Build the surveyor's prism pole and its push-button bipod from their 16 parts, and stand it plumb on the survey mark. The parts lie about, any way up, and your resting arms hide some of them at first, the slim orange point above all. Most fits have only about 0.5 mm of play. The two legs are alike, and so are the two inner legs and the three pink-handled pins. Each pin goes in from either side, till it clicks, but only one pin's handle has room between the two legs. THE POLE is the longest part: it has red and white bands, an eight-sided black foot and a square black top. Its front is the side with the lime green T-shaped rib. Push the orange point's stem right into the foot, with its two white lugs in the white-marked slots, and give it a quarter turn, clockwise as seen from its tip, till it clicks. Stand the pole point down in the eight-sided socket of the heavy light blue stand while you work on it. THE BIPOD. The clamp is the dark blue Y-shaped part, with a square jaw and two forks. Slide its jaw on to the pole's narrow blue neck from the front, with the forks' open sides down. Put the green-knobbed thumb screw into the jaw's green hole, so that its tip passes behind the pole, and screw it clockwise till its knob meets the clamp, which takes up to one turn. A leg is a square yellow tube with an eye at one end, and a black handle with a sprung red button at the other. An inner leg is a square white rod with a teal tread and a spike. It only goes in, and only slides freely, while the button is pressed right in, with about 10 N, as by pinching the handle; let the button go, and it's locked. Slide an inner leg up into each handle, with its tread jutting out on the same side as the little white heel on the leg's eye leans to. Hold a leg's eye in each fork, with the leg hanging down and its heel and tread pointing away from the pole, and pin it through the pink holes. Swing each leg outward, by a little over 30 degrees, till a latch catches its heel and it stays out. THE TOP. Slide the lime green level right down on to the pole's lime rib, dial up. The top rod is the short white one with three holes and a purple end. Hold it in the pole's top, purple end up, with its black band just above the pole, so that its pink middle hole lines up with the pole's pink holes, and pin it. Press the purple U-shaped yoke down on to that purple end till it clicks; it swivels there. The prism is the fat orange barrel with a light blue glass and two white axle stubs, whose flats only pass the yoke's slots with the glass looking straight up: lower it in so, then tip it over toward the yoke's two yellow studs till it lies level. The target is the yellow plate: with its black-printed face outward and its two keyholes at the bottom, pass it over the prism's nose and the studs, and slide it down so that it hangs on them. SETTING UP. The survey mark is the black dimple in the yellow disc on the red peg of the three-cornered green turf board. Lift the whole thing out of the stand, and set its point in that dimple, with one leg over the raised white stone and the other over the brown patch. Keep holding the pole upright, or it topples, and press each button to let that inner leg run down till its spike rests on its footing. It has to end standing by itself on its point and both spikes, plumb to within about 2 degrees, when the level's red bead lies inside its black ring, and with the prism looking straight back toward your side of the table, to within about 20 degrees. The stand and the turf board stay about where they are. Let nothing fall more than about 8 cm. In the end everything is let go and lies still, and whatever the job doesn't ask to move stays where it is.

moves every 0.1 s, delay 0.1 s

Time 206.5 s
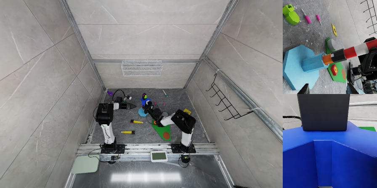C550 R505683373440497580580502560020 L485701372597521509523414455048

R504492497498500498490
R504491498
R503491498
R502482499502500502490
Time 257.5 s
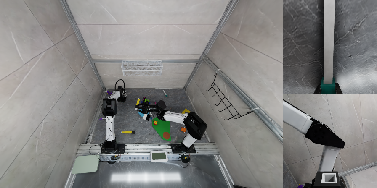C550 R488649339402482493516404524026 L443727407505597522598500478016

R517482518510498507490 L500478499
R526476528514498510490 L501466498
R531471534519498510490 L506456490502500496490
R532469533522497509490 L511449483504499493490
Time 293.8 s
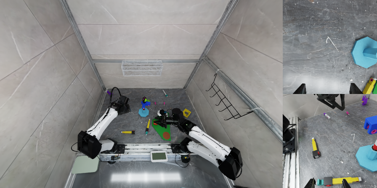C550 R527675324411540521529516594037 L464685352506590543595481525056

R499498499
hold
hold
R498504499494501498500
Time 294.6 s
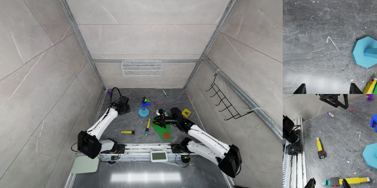C550 R525676322411543514529529591037 L464685352506590543595482525056

R501523496473510489500
R501524496474511488500
R502524495474511487500
R502523495474511486500
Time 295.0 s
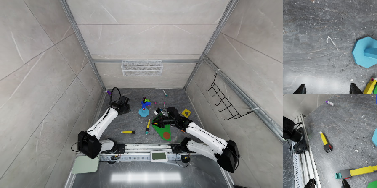C550 R523680320416553508538548579037 L464685352506590543595482525056

R503523495475512486500
R503524495475512485500
R504525493475512484500
R504524494476513483500
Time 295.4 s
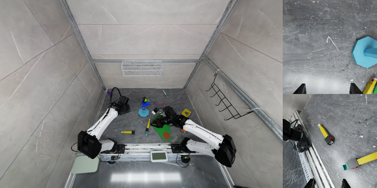C550 R521685319422563501550560563037 L464685352506590543595482525056

R504524493477513482500
R505524492478513482500
R506524493478514481500
R507525493478514480500
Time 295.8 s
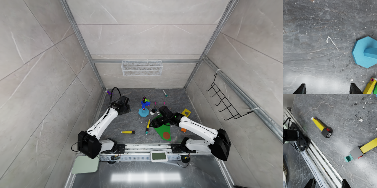C550 R519689317431572494563564543037 L464685352506590543595482525056

R507525492479514480500
R507525491480514479500
R508524490481514478500
R508524491481514477500
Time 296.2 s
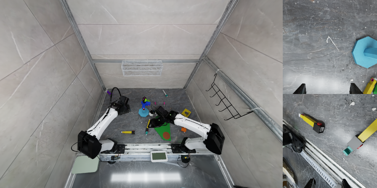C550 R518694316441580487576560523037 L464685352506590543595482525056

R509524491482515477500
R511525490483515475500
R512524489483515475500
R512524490485515474500
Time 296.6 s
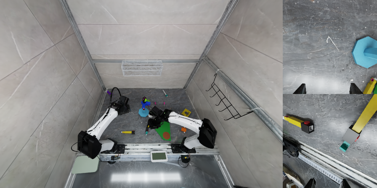C550 R516699314452585481586550506037 L464685352506590543595482525056

R513524491486515473500
R514524498491515472500
R516523505495514472500
R517523517502514473500
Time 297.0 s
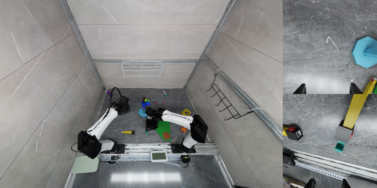C550 R513704315467592477594531488037 L464685352506590543595482525056

R519521523506512474500
R521519521506509477500
R521516518506507479500
R522515515505506481500
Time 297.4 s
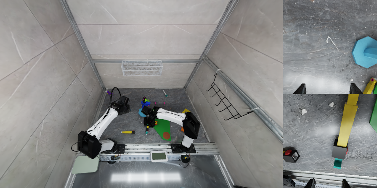C550 R512708323478597486596519480037 L464685352506590543595482525056

R521514513505505482500
R521513510504504483500
R521512508503504484500
R521510504502503486500
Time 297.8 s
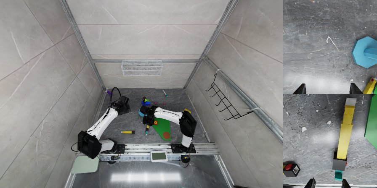C550 R512710327484598492596514476037 L464685352506590543595482525056

R520510503502502486500
R520510504502502486500
R519510505502502486500
R520510502501502487500
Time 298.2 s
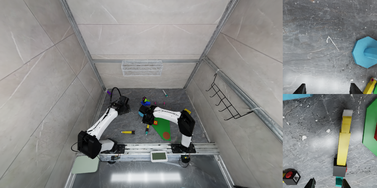C550 R512711330488599496596511474037 L464685352506590543595482525056

R520508499500501488500
R520507497499500488500
R519507496499500489500
R519507496499500489500
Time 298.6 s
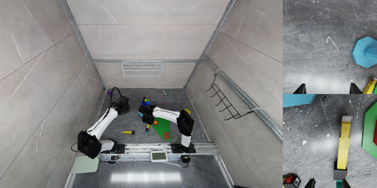C550 R512711331489599498596510474037 L464685352506590543595482525056

R520507495498500489500
R518507495498500491500
R514505496498500493500
R509502497499500496500
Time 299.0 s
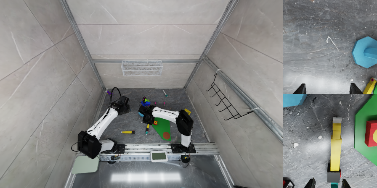C550 R515712330495600497596504473037 L464685352506590543595482525056

R506502498
R503502499
R501501499
hold
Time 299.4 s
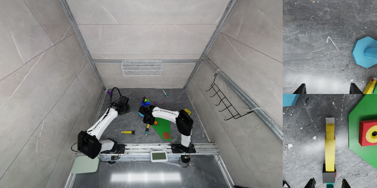C550 R517713330498600496596501473037 L464685352506590543595482525057

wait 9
R500508499
R500515499
R500522499
R497523500
R495521502
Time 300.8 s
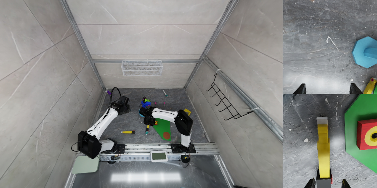C550 R519718329500600495596498473037 L464685352506590543595482525057

R494514502502501503500
R493511503502501503500
R493509503502501503500
R494509502
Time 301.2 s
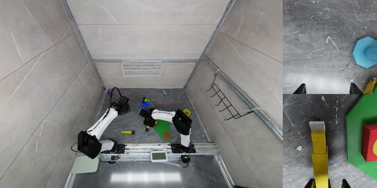C550 R519723329500600496596499473037 L464685352506590543595482525057

R495510501
R495509501
R495509501
R495507501
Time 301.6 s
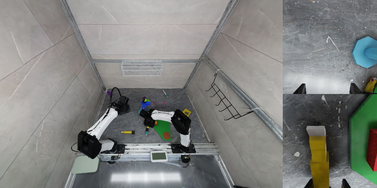C550 R519726329499600496596499473037 L464685352506590543595482525057

R495505501
R495502501
R495501501
R496500501
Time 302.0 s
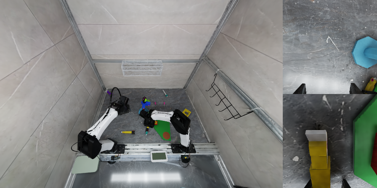C550 R519728329499600496596500473037 L464685352506590543595482525057

R496500500
R497500500
R498500500
hold
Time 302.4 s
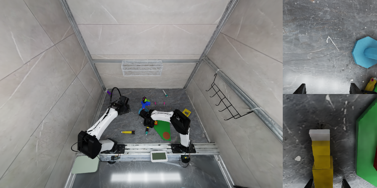C550 R518728329498600497596501473037 L464685352506590543595482525057

hold
hold
hold
R500500500499500500462
R500500500499500500462
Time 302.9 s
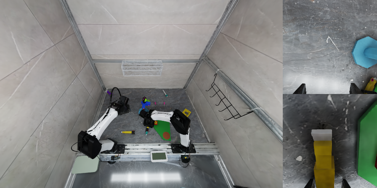C550 R518728329498600497596501473016 L464685352506590543595482525057

R500499500500500500484
R500499500500500500484
R500499500500500500484
R500495500 L503500493500502500500
R501490500 L506501486500503501500
R502481500 L512501473500506501478
R503472500 L516499464501509502478
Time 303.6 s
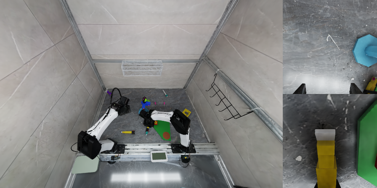C550 R518728329499600496596500473017 L465686350506591542595482524052

R501467501 L514498463501509502487
R507462500503502502490 L512500461501508503500
R514459498504504503490 L511502460501508503500
R520459497504506503490 L512504457501508504500
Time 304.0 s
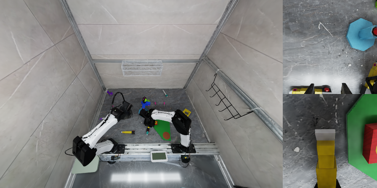C550 R519723328500600495596499472017 L472686339511589543598482512034

R531464493504509502490 L510503457502508504500
R541470492504511501490 L509503458502507503500
R545474491504512500490 L507503459502506503500
R545473492505513500490 L508503465503505503500
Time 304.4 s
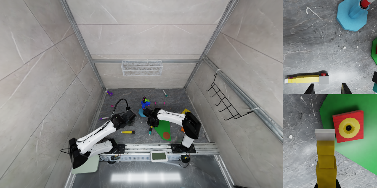C550 R529712324497600498593502464017 L479687323517588544598483496034

R543474493505513501490 L509504471504505504500
R544475493505513501490 L508505477505504504500
R544474495506513501490 L514505489506503505500
R544473497506512501490 L520506501508502505500
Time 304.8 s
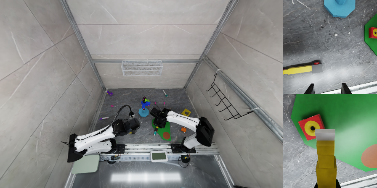C550 R541705322495600502588506453017 L485688314520587545598485486034

R539475499506510501490 L523505509509501505500
R535473505507508502490 L531503517511501503500
R530472511507506502490 L536499522512502502500
R528469515508505503490 L541496526513502501500
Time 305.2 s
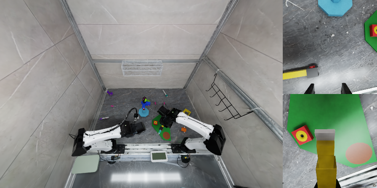C550 R551698322492599507582510444017 L491692316514586549598493484034

R524464521510502504490 L545494528513503502500
R520458526513500506490 L546494528513504502500
R518455528515499506490 L545494527514505503500
R518455527515499505490 L543495527514505503500
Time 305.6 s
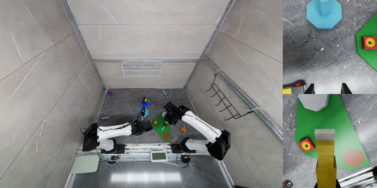C550 R559690328490598514578517440017 L503695323512582556598499482034

R517456526515498505490 L543495527514504504500
R517456526515498505490 L543495527513504504500
R517455526515498504490 L544495527513504505500
R516453526516498504490 L543496526513504505500
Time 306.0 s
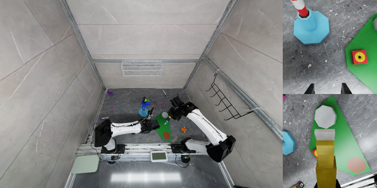C550 R565680336487596525575526440017 L516697331510577563598505478034

R515453526517498503490 L542496526513504506500
R516454527517499502490 L541497526513503506500
R516455528517499501490 L541497526513503507500
R516455529517500501490 L540497525513503507500
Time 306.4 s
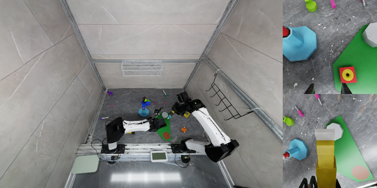C550 R571667345485591538573536442017 L531699340508571570596513476034

R516454529518500500490 L537498526512502506500
R516453529518500499490 L533499528512501506500
R516452530519500498490 L531500529511500506500
R517451530519500497490 L523503536510497503500
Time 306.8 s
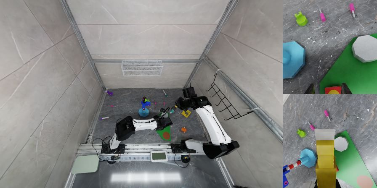C550 R577656353487586549572542445017 L543702346507565576595519475034

R518451530520501496490 L515505542509495500500
R517453528519501496490 L507504543508493498500
R514459524518501497490 L503504545507492496500
R511464521516501497490 L503504545507492494500
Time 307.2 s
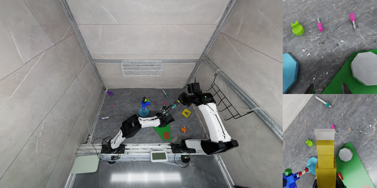C550 R581648359489582557572546448017 L546706358503561579596519481034

R510467519515501497490 L502505545506492493500
R508469516514501497490 L501507548506492492500
R507472513513501498490 L501507549507492492500
R505475511513500498490 L503507546507492491500
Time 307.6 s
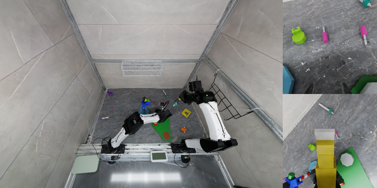C550 R582646361491580559572546449017 L545710372500558582599513491034

R505476511512500499490 L505503532505495494500
R505476510512500499490 L505501528505496494500
R504476510512501499490 L504500526505496494500
R502478509511500499490 L504501527505496494500
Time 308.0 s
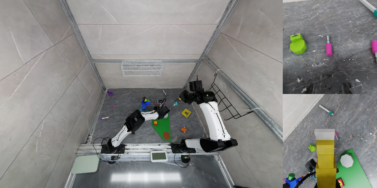C550 R583645362491579561573547450017 L544712381498555584600507497034

R502481506509500500490 L503503525504496495500
R501487503506500500490 L501503523503496496500
R501492500504500500490 L502501518503497497500
R500497500 L503499515503497497500
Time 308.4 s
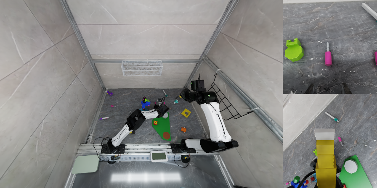C550 R583640364492574566573550453017 L544714387497553584600505501034

L504499513503498497500
R500503500 L503500513503498497500
R500504500 L501501514503497497500
R500504500 L501501515502497497500
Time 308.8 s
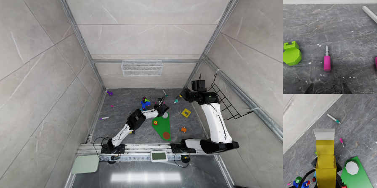C550 R583639364491573568573551455017 L545715389497553585600503502034

R500504500 L501500512502498498500
R500503500 L501498508502498498500
R500503500 L502499505
R500503500 L502499505
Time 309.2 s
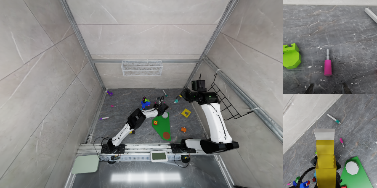C550 R583639364491573568573551455017 L544715391496552585600502504034

R500503500 L502499505
R500503500 L502498505
R500503500 L502499504
R500503500 L500499503
R500503500 L499499502
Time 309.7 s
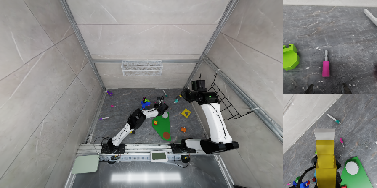C550 R583639364491573568573551455017 L545715392497551586600500504034

R500503500 L498499502
R500503500
R500503500
R500503500
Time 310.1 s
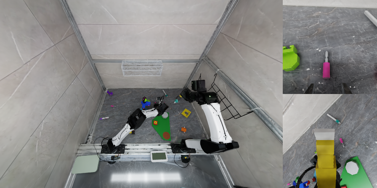C550 R583639364491573568573551454017 L545715393496551586600500504034

hold
hold
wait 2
L500506504
L499511509
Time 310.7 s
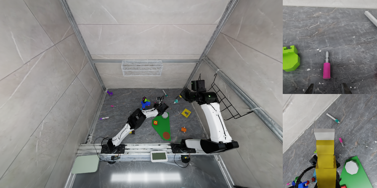C550 R583640364492573567573551454017 L545715393496551586600500505034

L498517514
L497520516
L499517514
L502511510
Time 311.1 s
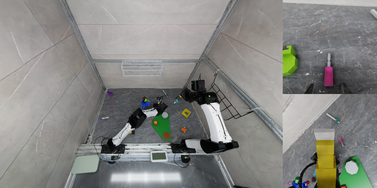C550 R583640364492573567573551454017 L543721398493550586600501507034

L505507507
L507505505499503499500
L506506505499503499500
L504509505499503500500
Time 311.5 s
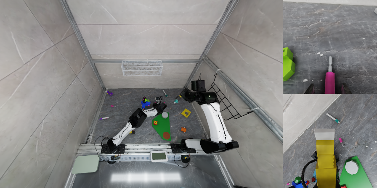C550 R583640364492573567573551454017 L543723400493549587600500508034

L503510505498503500500
L503510505498503500500
L504508504498503500500
L505505502498504500500
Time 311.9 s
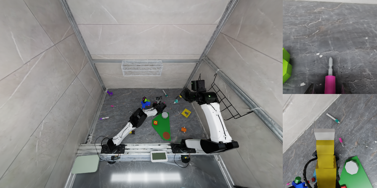C550 R583640364492573567573551454017 L543725402493550587600500508034

L506503500498504500500
L505502499498504500500
L505502499498503500500
L505502499498503500500
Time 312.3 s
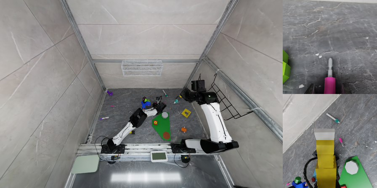C550 R583640364492573567573551454017 L543726402493550587600501508034

L504502499498503500500
L503503499498503500500
L502503499
L500503499
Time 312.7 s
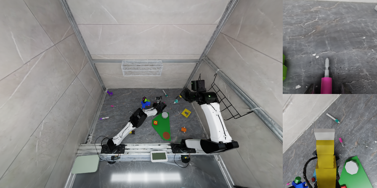C550 R583640364492573567573551454017 L544726402495551586600500505034

L499502499
L498501499
L498501499
L498501499
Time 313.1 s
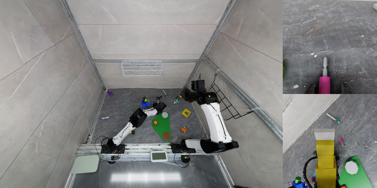C550 R583640364492573567573551454017 L544726402496551586600500505034

hold
hold
hold
L500497501
